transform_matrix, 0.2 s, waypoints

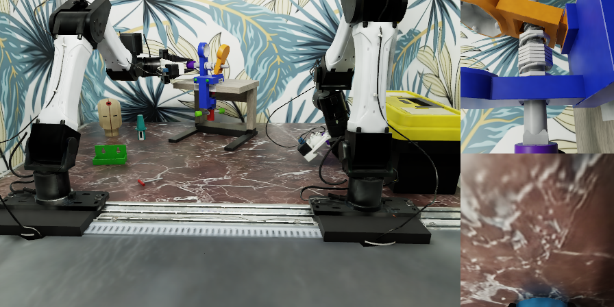R 261 -348 14, -5 -34 -94, 99 -16 1, 32. L 527 103 239, 38 -92 0, -1 0 -100, 26. Camera -658 -73 354, 95 4 -32, 4 -100 0
right matrix: 0.150 0.987 -0.049 0.261 0.927 -0.158 -0.339 -0.348 -0.343 0.005 -0.939 0.014; gripper: 0.032
left matrix: -0.923 -0.006 0.384 0.527 -0.384 -0.005 -0.923 0.103 0.007 -1.000 0.002 0.239; gripper: 0.026

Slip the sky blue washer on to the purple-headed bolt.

right matrix: 0.150 0.987 -0.050 0.261 0.927 -0.158 -0.339 -0.348 -0.343 0.004 -0.939 0.014; gripper: 0.000
left matrix: -0.917 -0.021 0.399 0.524 -0.399 0.004 -0.917 0.095 0.018 -1.000 -0.012 0.239; gripper: 0.000
